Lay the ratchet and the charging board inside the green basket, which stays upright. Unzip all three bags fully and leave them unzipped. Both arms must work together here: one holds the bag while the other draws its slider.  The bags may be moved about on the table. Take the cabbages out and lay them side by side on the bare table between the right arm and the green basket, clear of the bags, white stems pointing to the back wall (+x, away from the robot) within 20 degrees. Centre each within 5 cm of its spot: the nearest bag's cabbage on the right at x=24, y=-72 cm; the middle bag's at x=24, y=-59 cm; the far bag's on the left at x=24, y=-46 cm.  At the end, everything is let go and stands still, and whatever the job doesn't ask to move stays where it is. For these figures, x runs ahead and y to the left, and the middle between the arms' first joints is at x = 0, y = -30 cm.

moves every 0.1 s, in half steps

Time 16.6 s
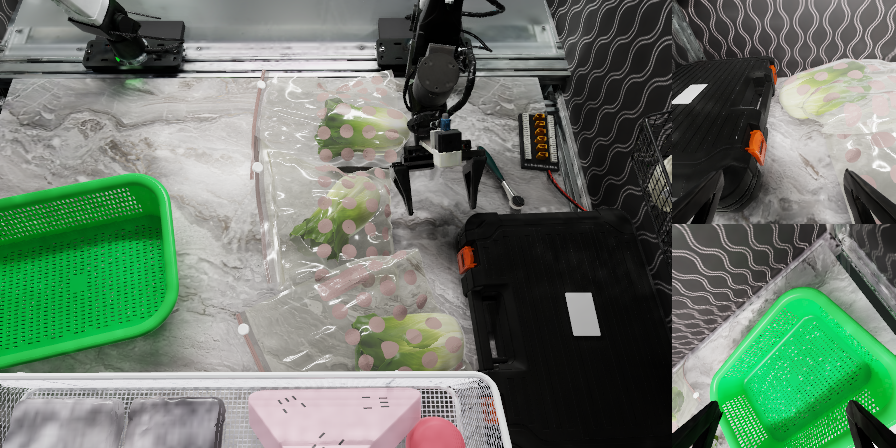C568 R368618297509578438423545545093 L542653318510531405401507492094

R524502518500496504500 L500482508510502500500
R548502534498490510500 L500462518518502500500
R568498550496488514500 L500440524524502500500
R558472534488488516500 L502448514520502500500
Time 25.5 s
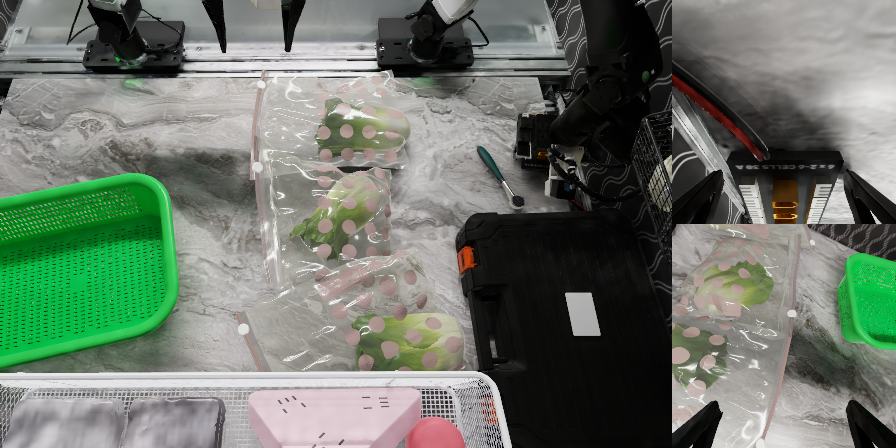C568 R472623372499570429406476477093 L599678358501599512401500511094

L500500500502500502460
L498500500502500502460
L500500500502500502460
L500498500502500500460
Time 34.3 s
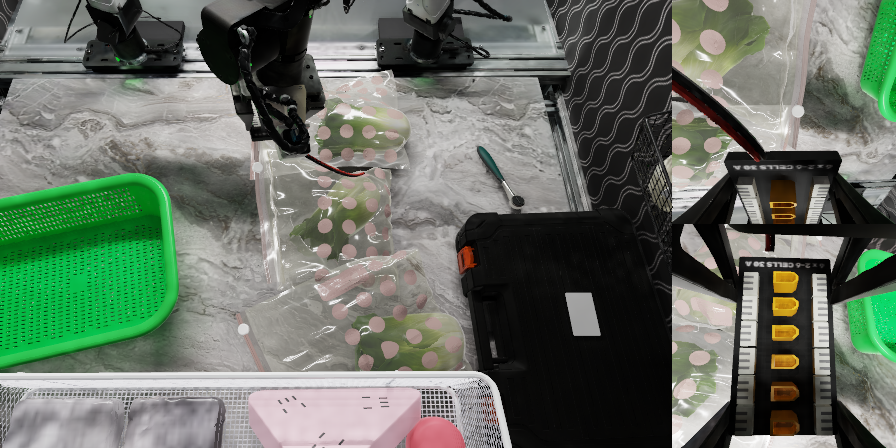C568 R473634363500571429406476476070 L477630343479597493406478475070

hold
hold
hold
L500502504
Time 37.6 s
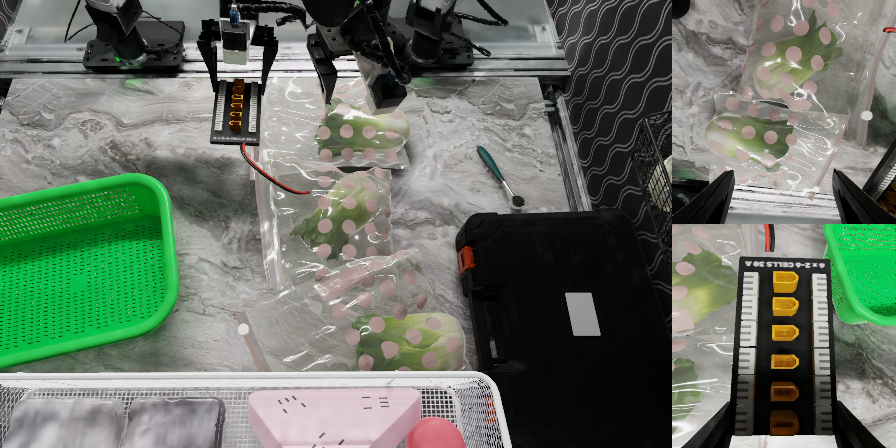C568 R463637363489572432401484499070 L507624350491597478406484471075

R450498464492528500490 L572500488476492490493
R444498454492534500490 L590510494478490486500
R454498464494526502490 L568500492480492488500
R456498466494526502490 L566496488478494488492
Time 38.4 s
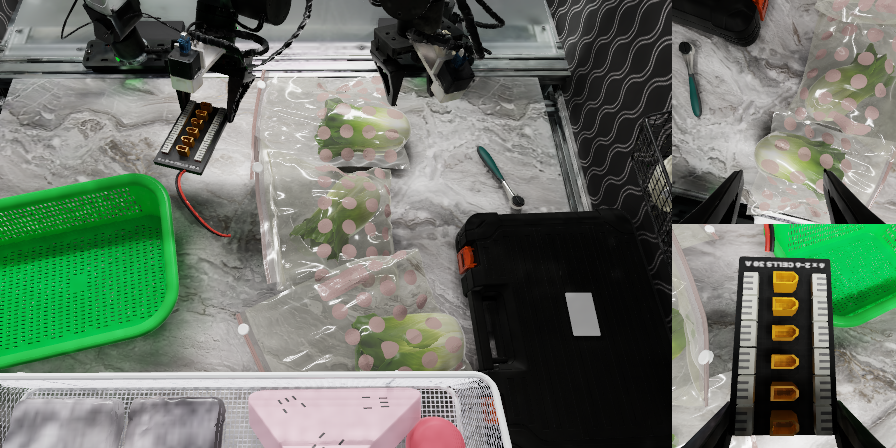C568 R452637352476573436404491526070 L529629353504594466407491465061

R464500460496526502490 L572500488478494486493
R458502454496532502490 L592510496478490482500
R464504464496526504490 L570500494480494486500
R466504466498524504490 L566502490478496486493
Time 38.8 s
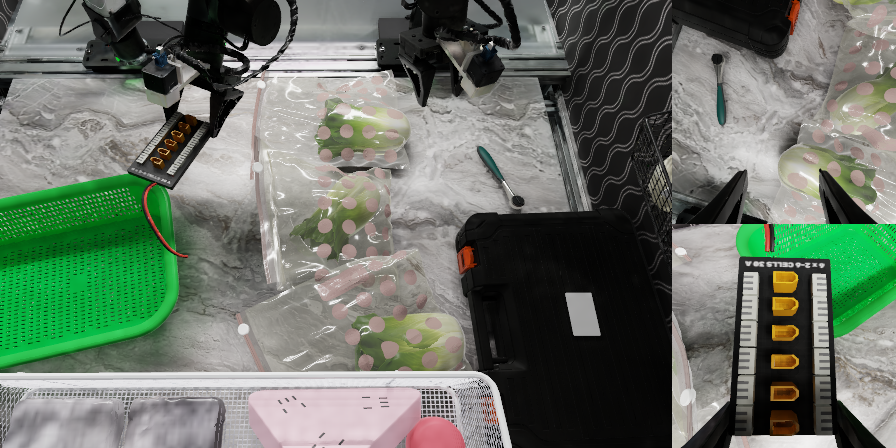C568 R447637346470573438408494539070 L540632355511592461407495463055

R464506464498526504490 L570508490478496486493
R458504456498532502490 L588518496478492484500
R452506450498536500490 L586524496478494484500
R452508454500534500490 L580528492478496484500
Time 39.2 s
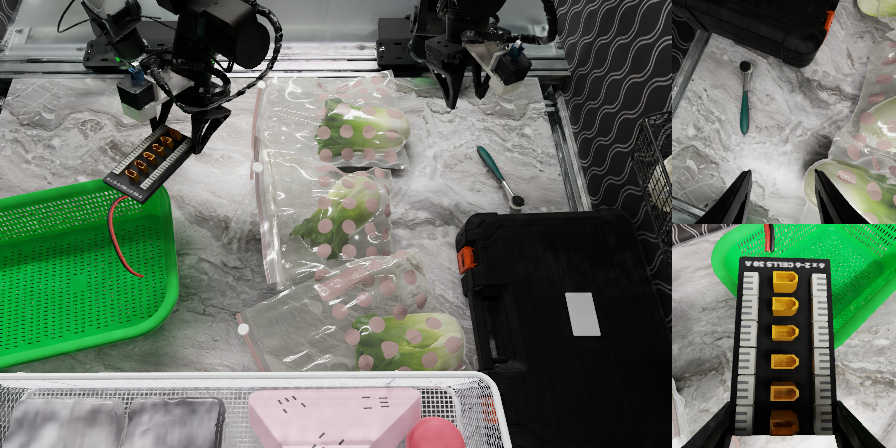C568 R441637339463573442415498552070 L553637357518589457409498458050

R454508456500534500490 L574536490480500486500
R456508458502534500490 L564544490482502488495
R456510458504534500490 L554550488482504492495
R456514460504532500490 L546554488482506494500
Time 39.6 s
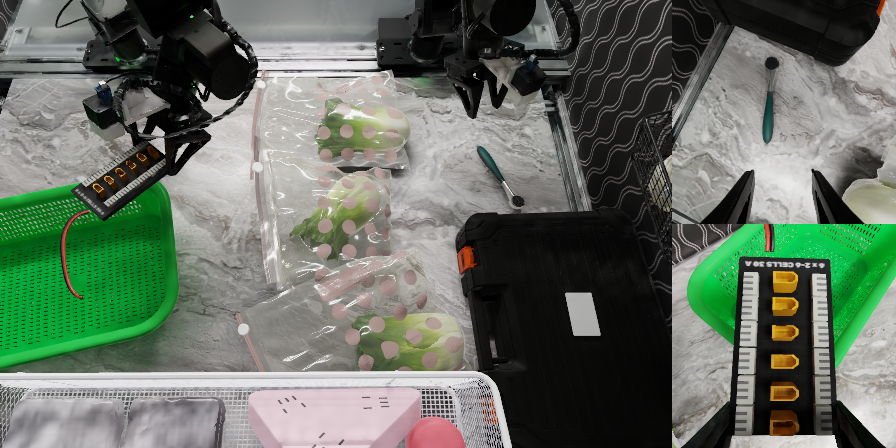C568 R435636331456573448425502566070 L563648361523587457410501456045

R468514476506522502490 L530528480482506496500
R468516480506524500490 L528528478482506496500
R466514476506528498490 L532532478480506496500
R460516468506534498490 L540556488484504496500
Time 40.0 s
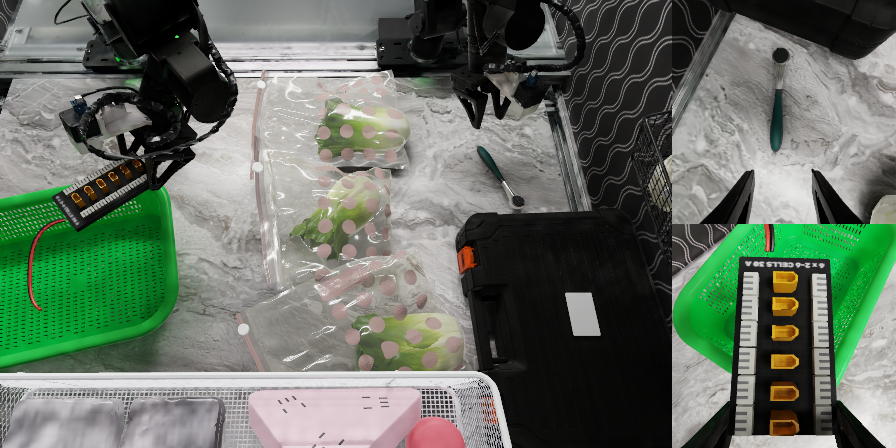C568 R431636326452574453434505575070 L568658362522587456410501456045

R464516478508526500490 L530536488486504496500
R456520476510532500490 L516504474482506494500
R448520470510538498490 L510482466480506494500
R444522452508546494490 L508482472484502496500
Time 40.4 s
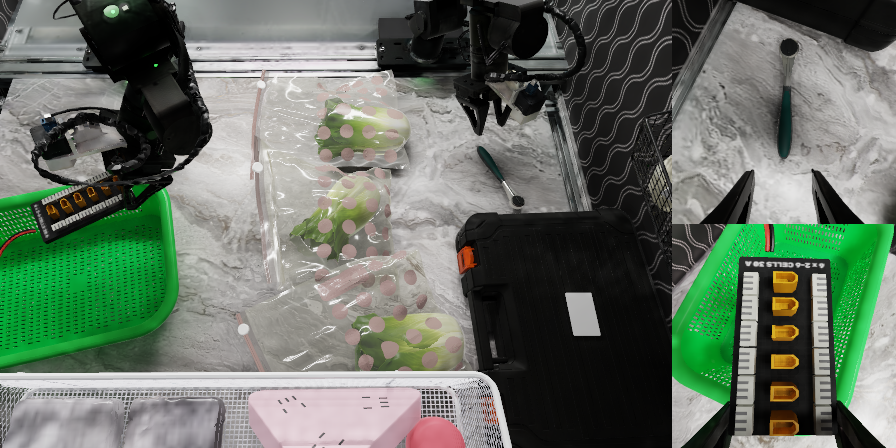C568 R425637318449577461449509585070 L570662362522586453409500458045

R434530448508550494490 L506486482488500496500
R452530472510536496490 L506490486490500498500
R460542478512530498490 L506492488492500498500
R460554478512528498490 L504494492494500498500
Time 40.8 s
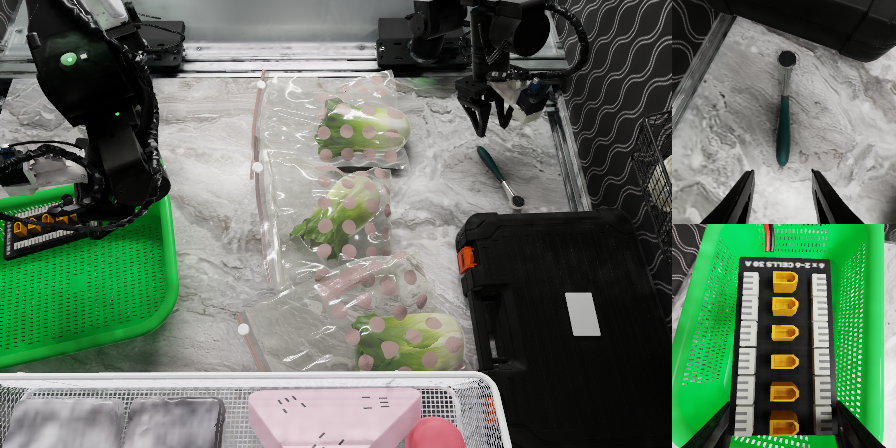C568 R417639309446579471467512594070 L570661360523584450409500458045

R462558468510528498490 L504496496
R460580478514526500490
R462592492518522502490
R468600502520516502490
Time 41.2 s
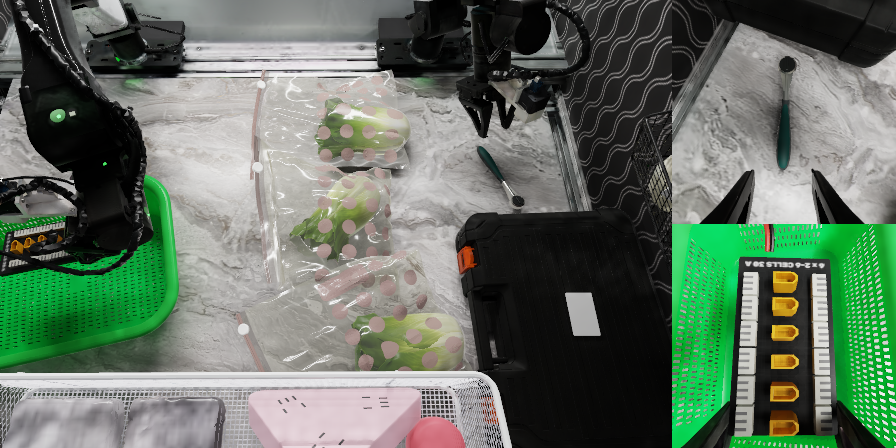C568 R411648304445581480479510597070 L571660360523583449409500458045

R480578504516512502490
R482586508516508502490
R482590510516508504490
R480598512518508504490
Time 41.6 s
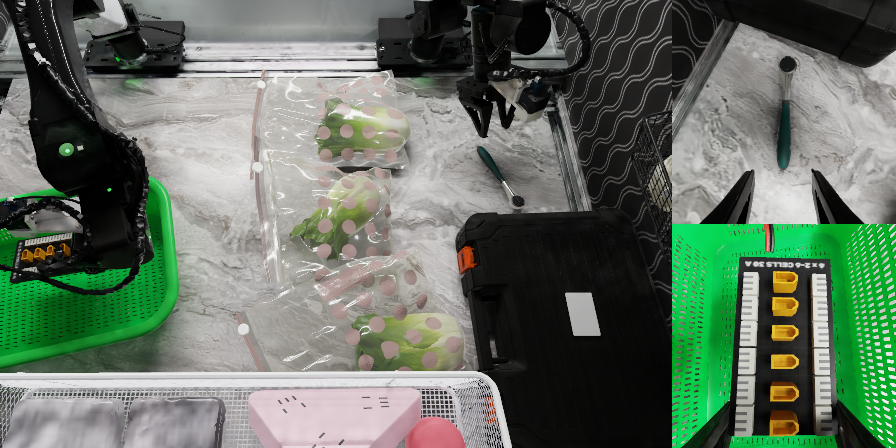C568 R409656303445582484483508598070 L571660360523583449409500458045

R482594510518508504490
R484584514516506504490
R488570516514504504490
R490560518514502504490
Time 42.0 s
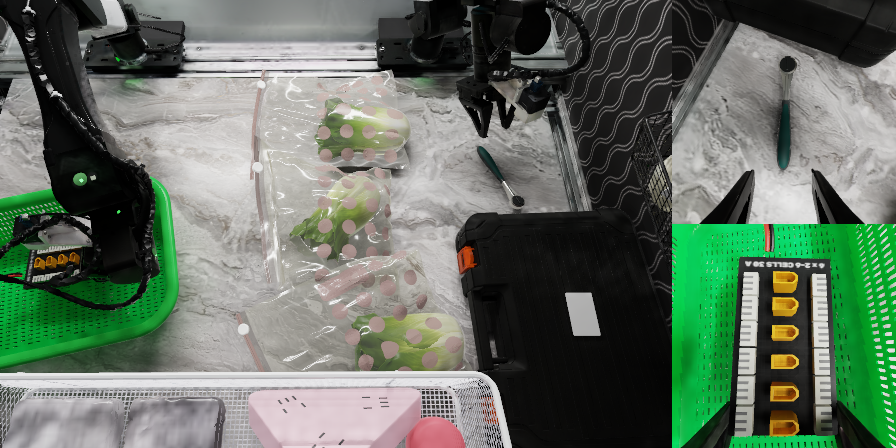C568 R408666303445582487485505599070 L571660360523583449409500458045

R490556518514502504490
R490554520514502506490
R488554522516502506490
R488554522516502506490
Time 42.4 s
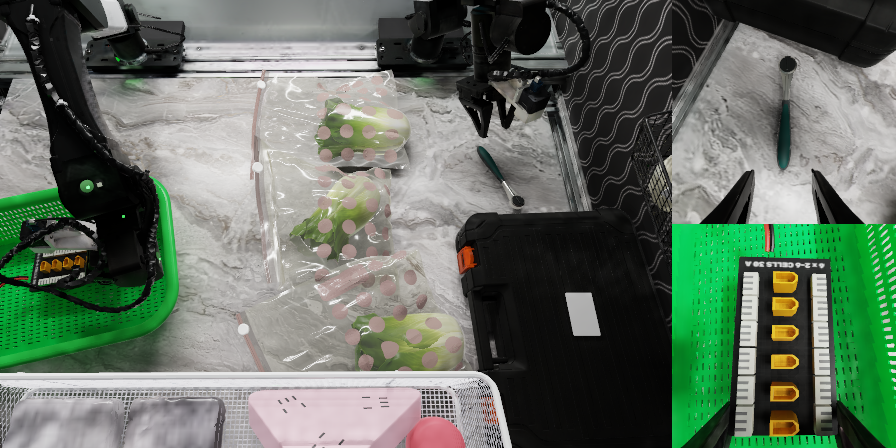C568 R408669303445582487485505599070 L571660360523583449409500458045

R488554522516502506490
R488550524516502506490
R488542524516502506490
R488536524514502506490
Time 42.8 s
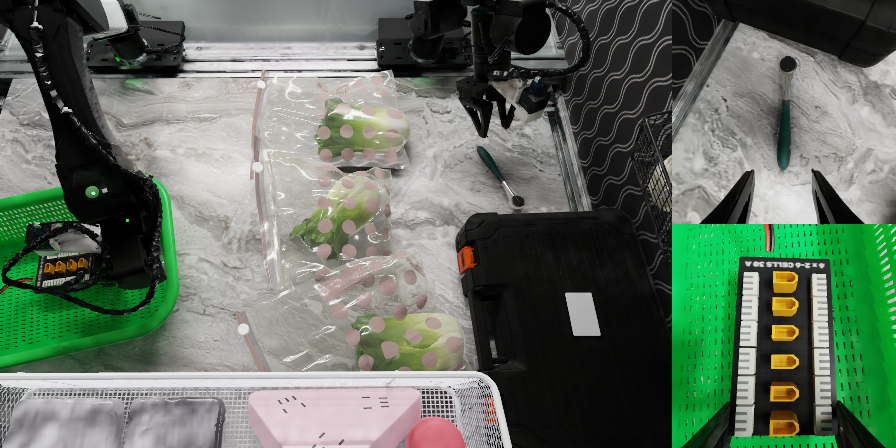C568 R408671303445582488485505599070 L571660360523583449409500458045

R488534522514502506490
R486534524516502506490
R488530522514502506490
R488528522514502506490
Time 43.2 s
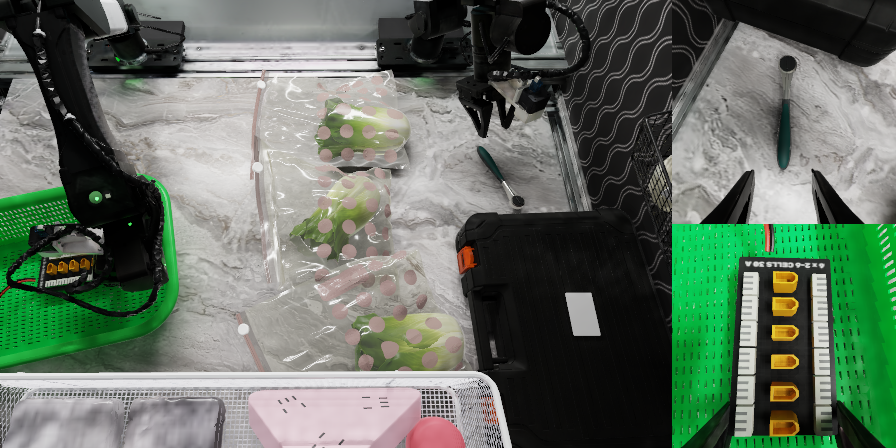C568 R407674304444582490485502599070 L571660360523583449409500458045

R490516518510502504490
R494506512506502504490
R496498508
R498498504
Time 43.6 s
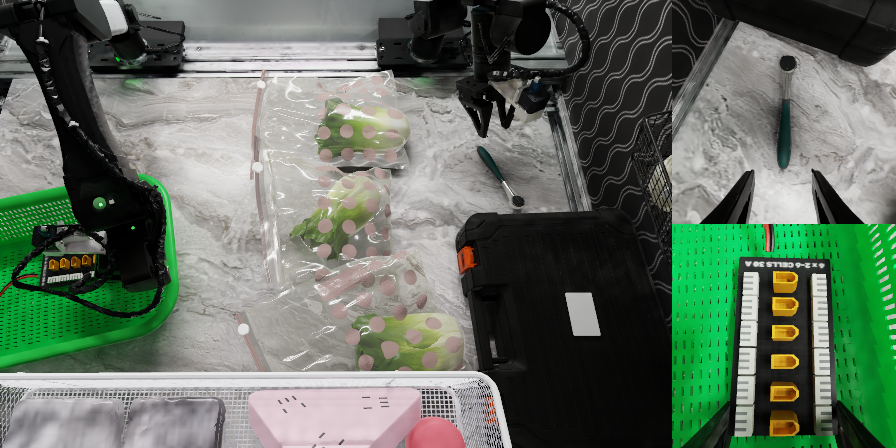C568 R407676305443582493486499599070 L571660360523583449409500458045

hold
hold
hold
hold
hold
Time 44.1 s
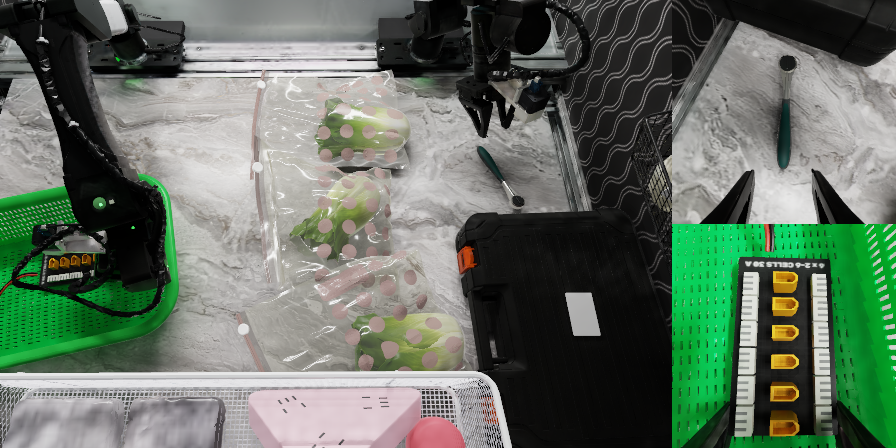C568 R407676306443582494487498599070 L571660360523583449409500458045

R500500498500498500514 L504528488498502500500
R500500498500498500514 L508554476494504498500
R500500498500498500513 L512568466492506498500
L512570464492506498500
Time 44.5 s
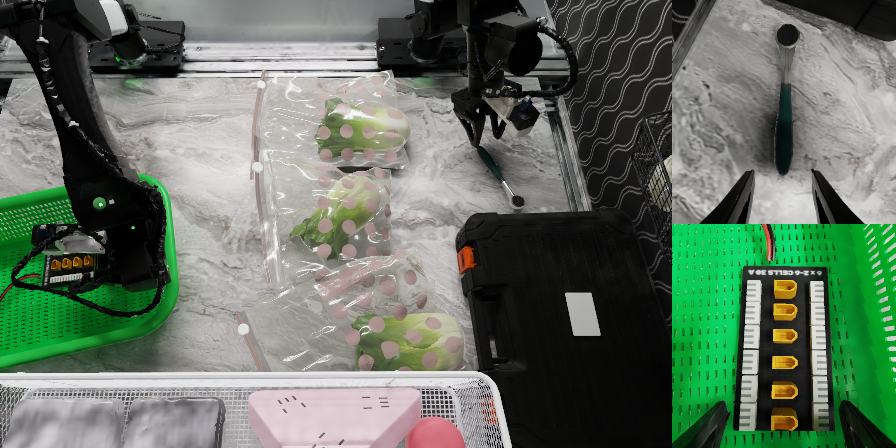C568 R406676306442581493487498599083 L570672361521586453409500459045

L514558460490504496500
L514528458486504494500
R506472500 L512502462486502494500
R512442500 L506496478490502496500
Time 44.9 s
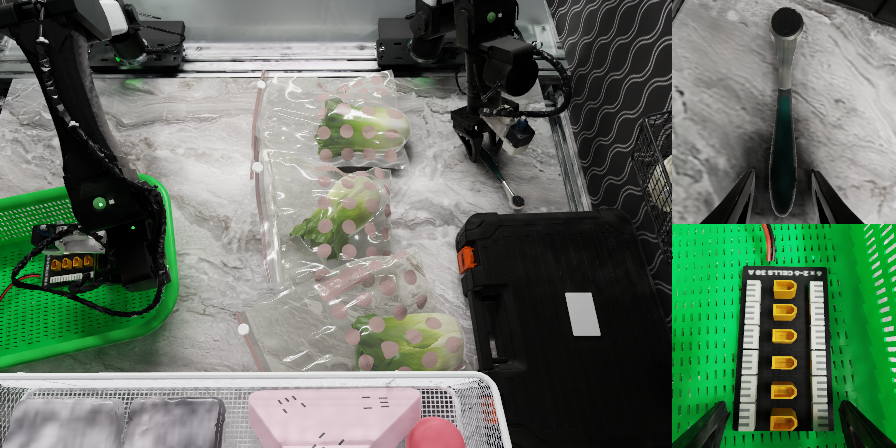C568 R406675306442581494486498599083 L572678357521585451408500460045

R512438500 L502496488494502498500
R514418498498498492500 L502498490
R518408504498494488500 L502496490
R520400504498492484500 L502498492
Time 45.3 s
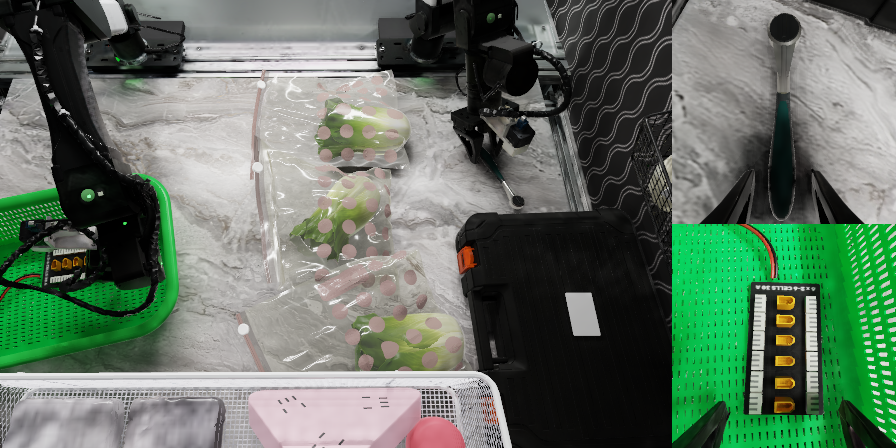C568 R407668305442582495485496599083 L572678357521584450408499461045

R526384502496486474500 L502498494
R530376504494482466500 L500498496
R530384506496480464500
R536386510496478460500
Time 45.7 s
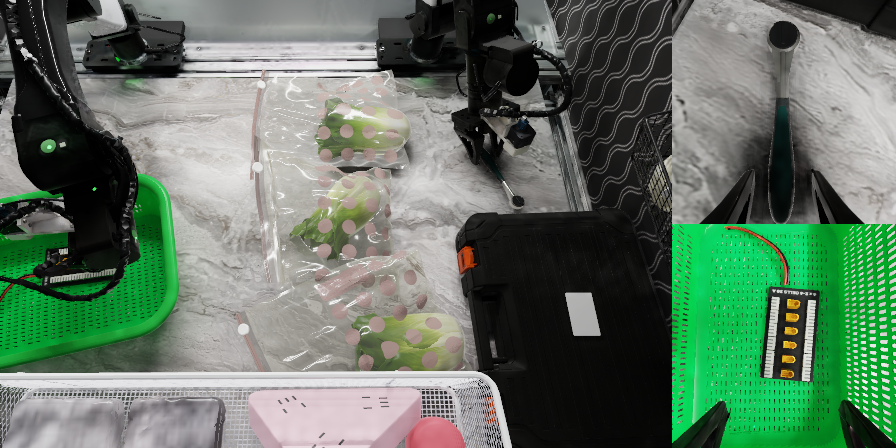C568 R410653305453587489477500597083 L572677356521583449408499461045

R540392512498476458500
R536408516500478462500
R550414526498478460500
R562416536498476458500
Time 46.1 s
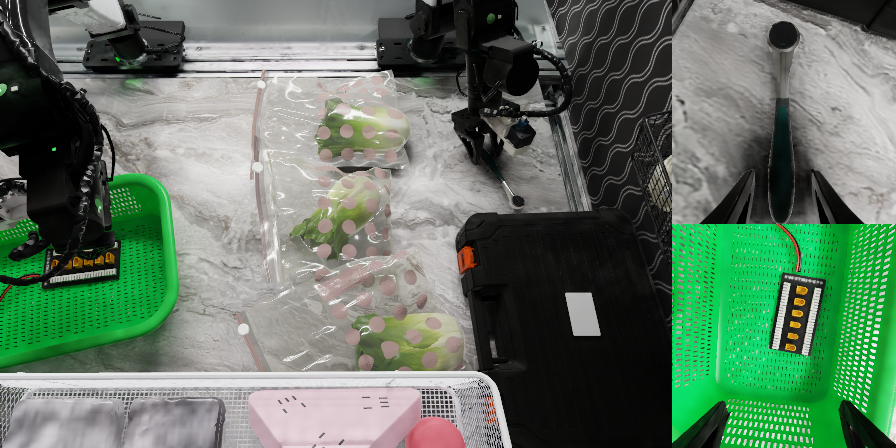C568 R414642307467593486468503595083 L572677356521583449408499461045

R560426534498478462500
R570430538496478460492
R582436544494476458492
R586442544494478460494
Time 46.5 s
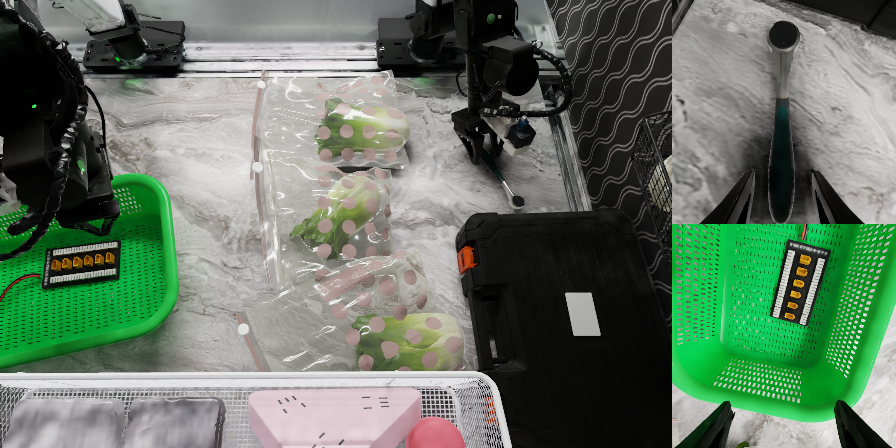C568 R420636312482597485461507592076 L572677356521583449408499461045

R592442548494476458494
R594442544492476456494
R586448542494478458500
R590444542492476456494
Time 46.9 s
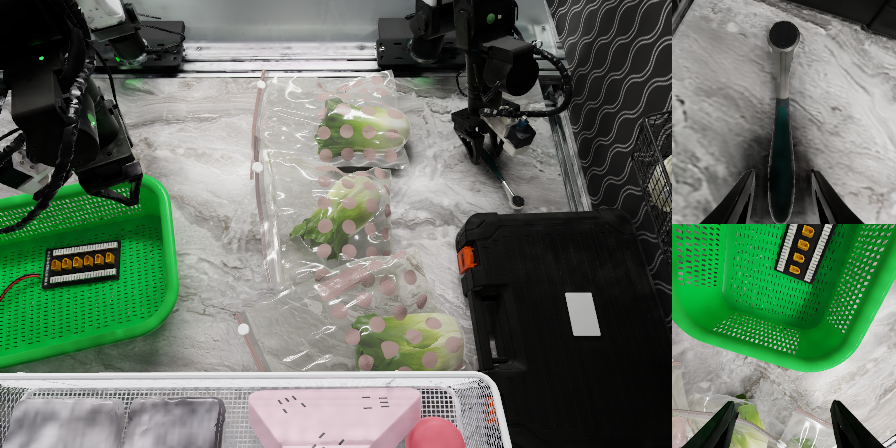C568 R429631319496599485455511588070 L572677356521583449408499461045

R590442542492476456495
R586444542492478458500
R568452528492482466500
R560456524492486468494
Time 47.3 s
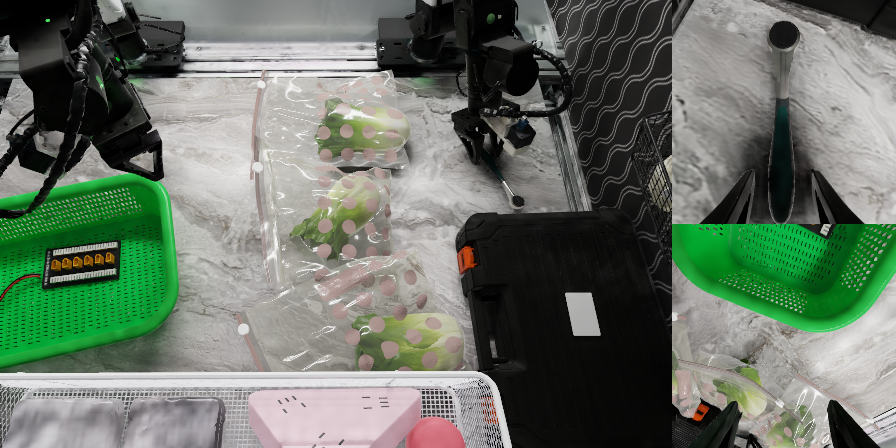C568 R439626325512598486449518584064 L572677356521583449408499461045

R556460520492486470494
R556458522492486472500
R554454520490486472500
R548456516490488474500
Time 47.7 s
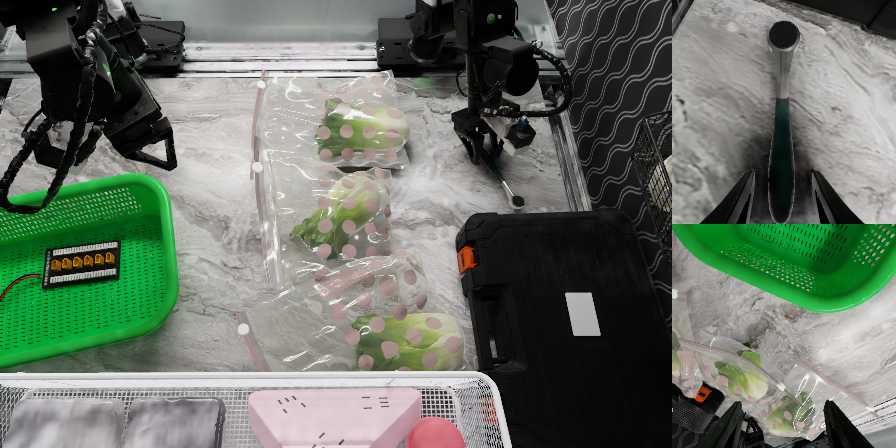C568 R443625328519597487447522582060 L572677356521583449408499461045

R542458516492490476500
R540460514492490476500
R540460514492490478500
R538458514490490478500
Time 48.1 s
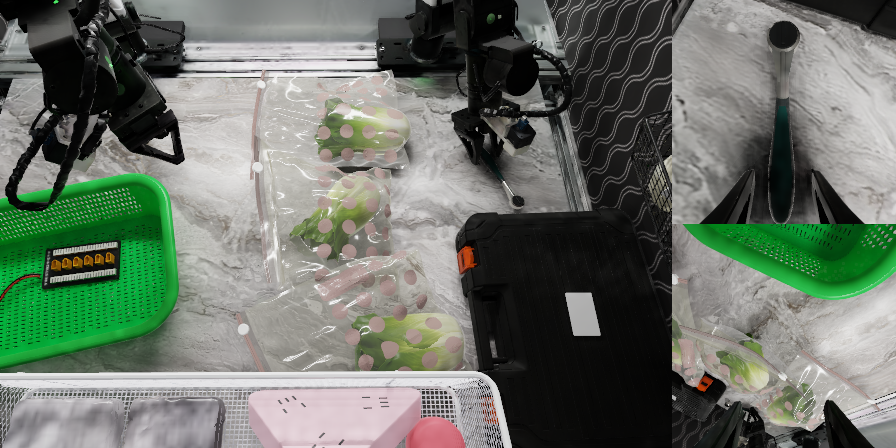C568 R445624329523597487447523581060 L572677356521583449408499461045

R536460512490490480500
R530462510490492480500
R526464508490494482500
R524466506490494484500
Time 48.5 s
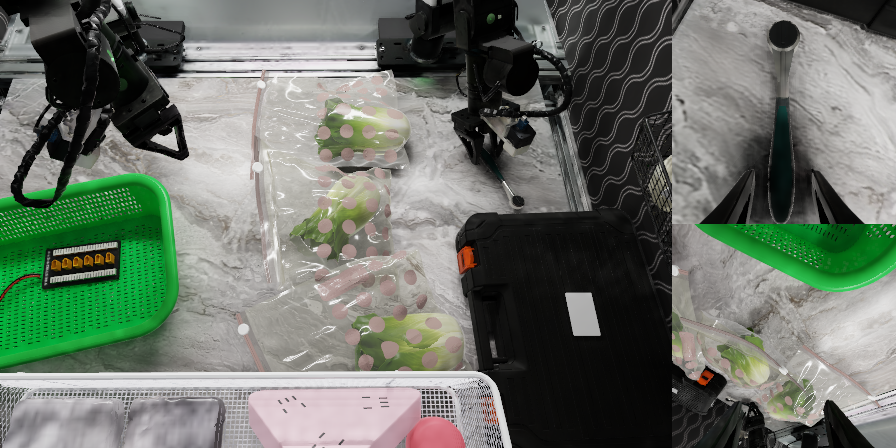C568 R447623330525596488446525581060 L572678356521583449408499461045

R524466504490494484500
R524466504490494484500
R520470504492494486500
R514480502496496492500
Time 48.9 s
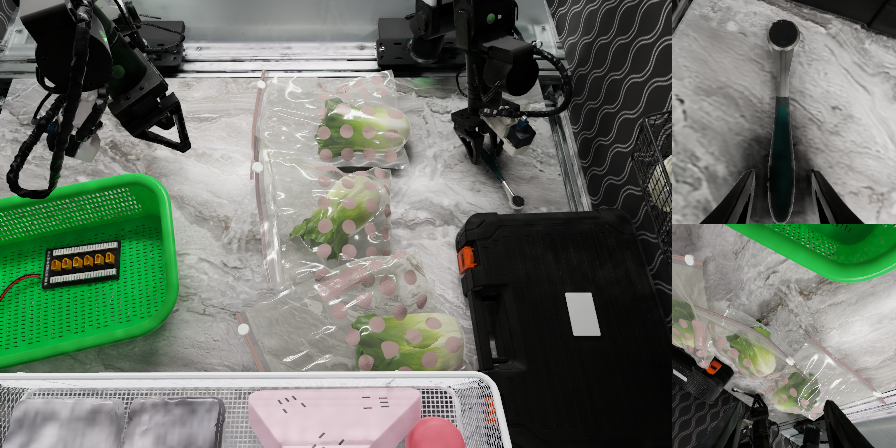C568 R449620331530594484446531578060 L572678356521583449408499461045

R508494500
R504500498
R502500496
R500500496
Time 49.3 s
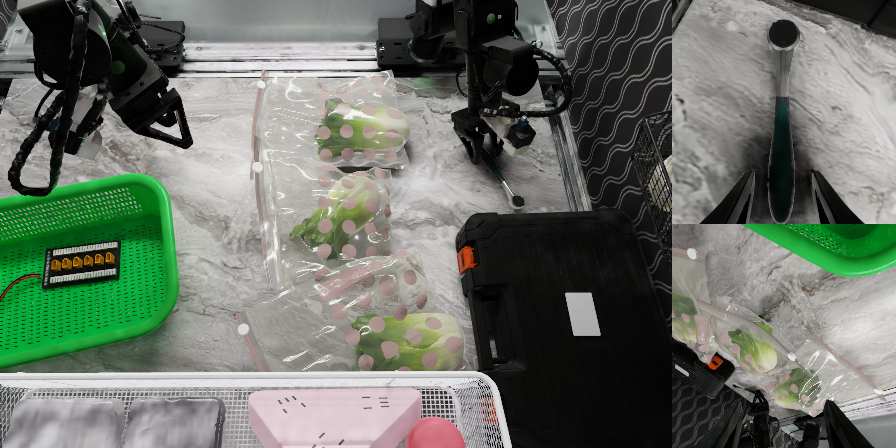C568 R450619331532593484446532578060 L572678356521583449408499461045

R500502496
R498506496
R498506498
R498506498
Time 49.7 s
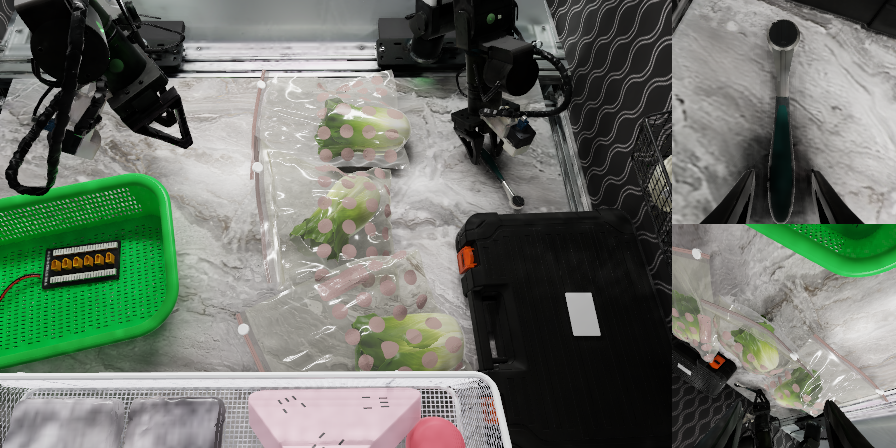C568 R450618331532593484446532578060 L572678356521583449408499461045

R498508500
R498506500
R498504502
hold
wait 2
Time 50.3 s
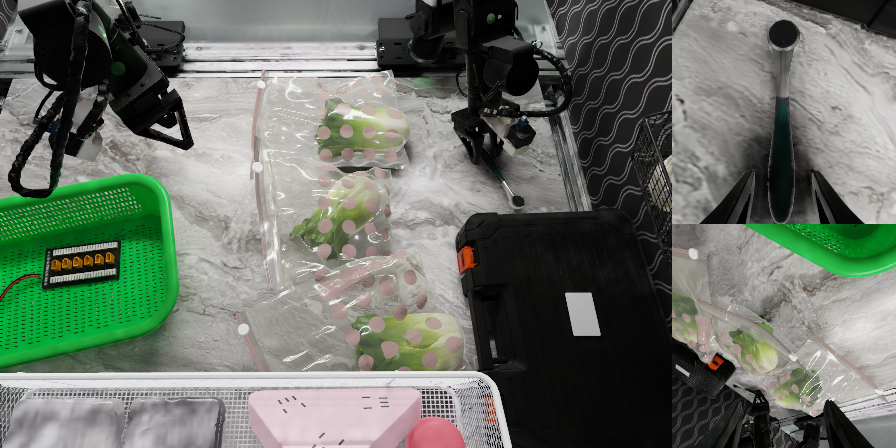C568 R450619331532594485446531578060 L572678356521583449408499461045

L500500500500500500460
L502500500500500500460
L502500500500500500475
L500500500500500500482
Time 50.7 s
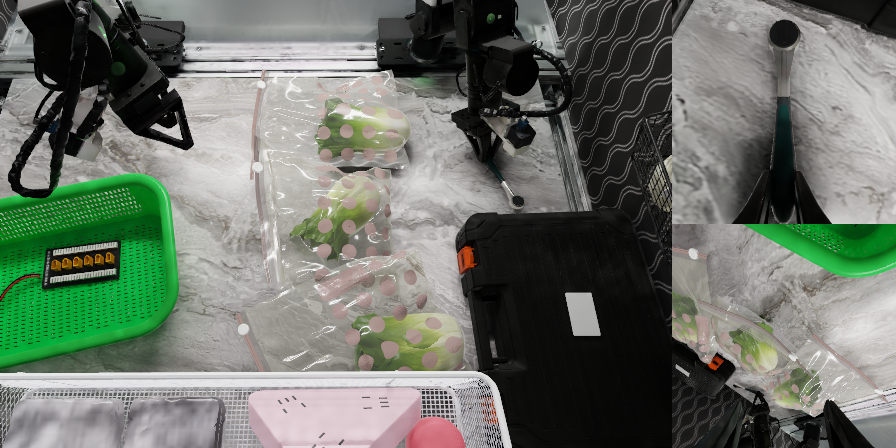C568 R450619331532594485446531578060 L572678356521583449408499461019

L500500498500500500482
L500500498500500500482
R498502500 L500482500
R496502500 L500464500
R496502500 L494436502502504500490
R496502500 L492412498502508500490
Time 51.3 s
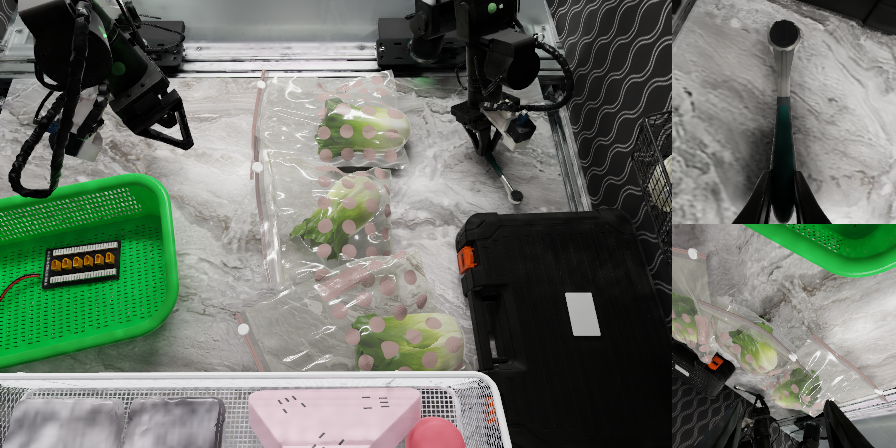C568 R450619331532594485446531578060 L571673358520584450408499461019

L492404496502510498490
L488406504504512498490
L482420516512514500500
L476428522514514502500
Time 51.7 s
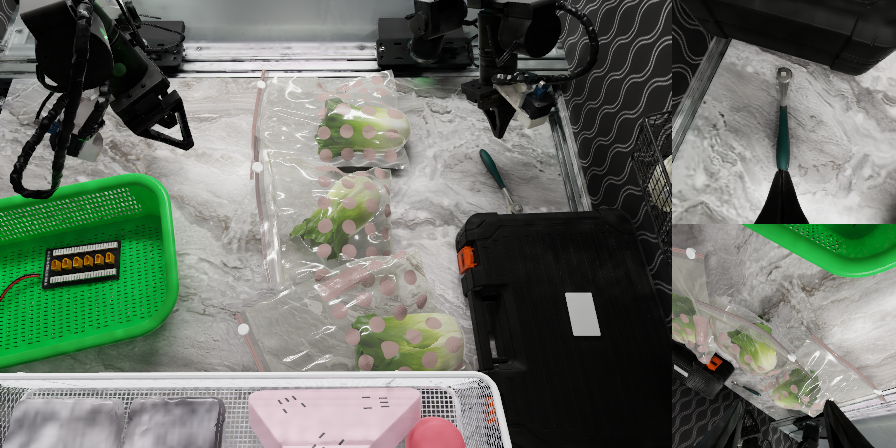C568 R450619331532594485445531578060 L571659356521582447407501464000

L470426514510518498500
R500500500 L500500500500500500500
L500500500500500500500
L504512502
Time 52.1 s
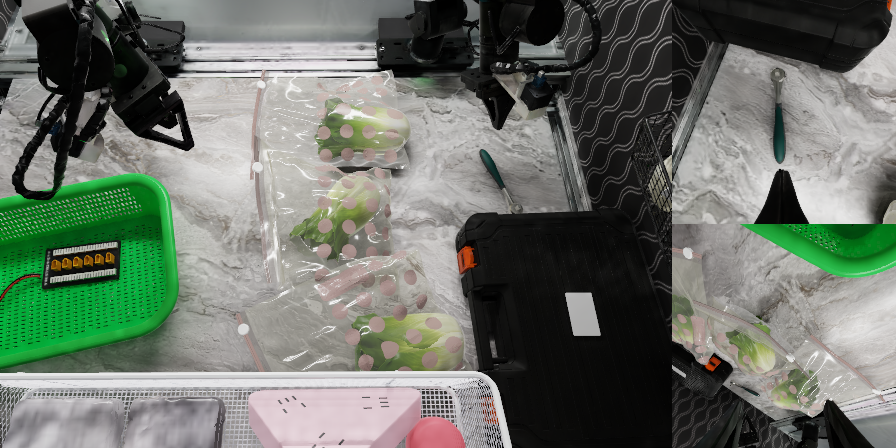C568 R450620331531594486445530578060 L569654357519583448405502468000

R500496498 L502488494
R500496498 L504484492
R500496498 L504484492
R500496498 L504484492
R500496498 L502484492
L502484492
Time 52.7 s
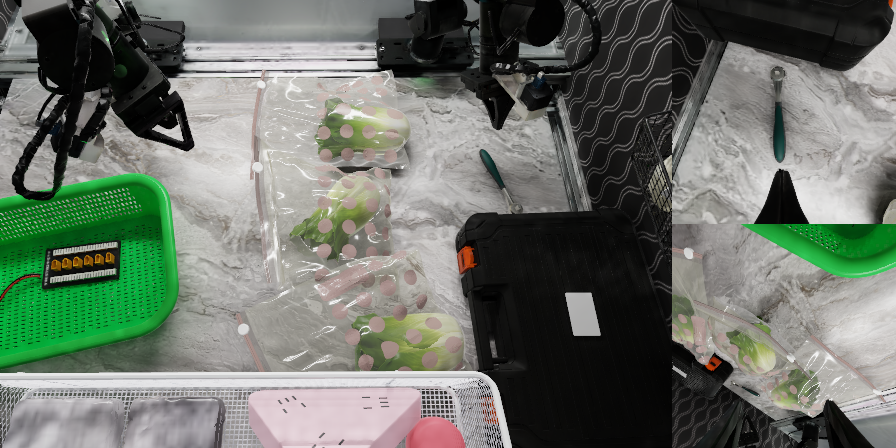C568 R450620331531594485445530578060 L569654357519584449405502468000

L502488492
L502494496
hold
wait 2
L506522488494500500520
